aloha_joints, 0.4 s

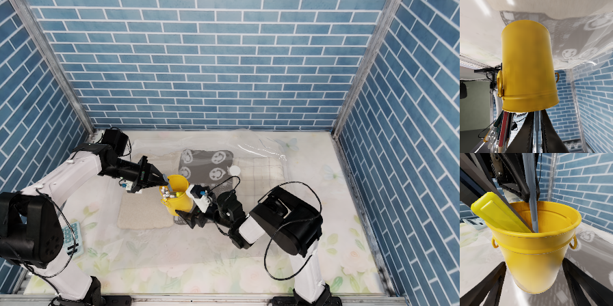R joints 45 114 38 66 -18 -4, 303 65 113, 45 88 -16, 89 -45 2, 83. L joints -6 96 75 -53 56 -101, 326 129 198, 5 -83 -55, 99 -1 11, 10. Camera -143 -75 885, 65 -1 -76, 0 -100 1
[-0.110, 1.684, 1.309, -0.933, 0.971, -1.766, 0.10, 0.785, 1.984, 0.670, 1.145, -0.310, -0.076, 0.91]

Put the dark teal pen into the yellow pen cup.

[-0.112, 1.661, 1.296, -0.917, 0.963, -1.766, 0.24, 0.785, 1.984, 0.670, 1.145, -0.310, -0.076, 0.48]
